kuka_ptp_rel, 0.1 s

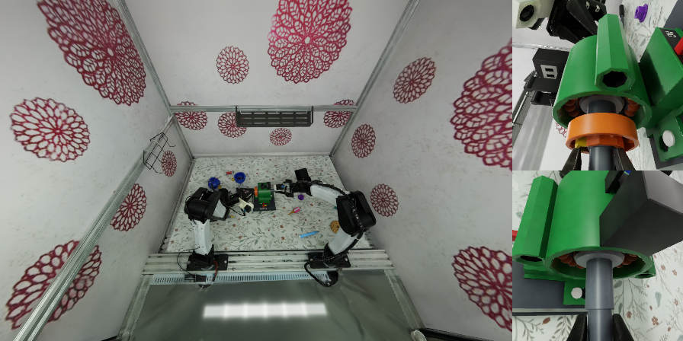R joints 17 100 59 -13 -42 -71, 357 -75 107, 24 77 -59, 91 3 42, 18. L joints -15 115 30 81 49 86, 349 81 108, 44 -90 -3, -12 -2 -99, 25. Camera -137 65 878, 65 -1 -76, -2 -100 0

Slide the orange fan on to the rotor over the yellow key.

R: GRIP(0.0)
L: PTP_REL {A1 0.07, A2 -0.14, A3 -0.07, A4 -0.06, A5 0.17, A6 0.00}
L: GRIP(24.3)
